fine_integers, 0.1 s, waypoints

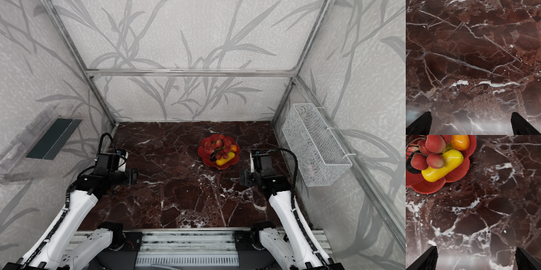R 237 -287 170, 56 -1 -83, -2 -100 0, 84. L 243 283 174, 58 1 -82, 0 -100 -1, 84. Camera -128 -59 888, 65 -1 -76, 0 -100 1
23747,-28726,16982,29969,-242,9250,8377,24289,28310,17369,-29861,-7,-9445,8425

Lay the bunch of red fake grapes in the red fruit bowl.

23723,-28635,16999,30020,-105,9275,8428,23804,28340,17088,-29987,92,-9226,8509
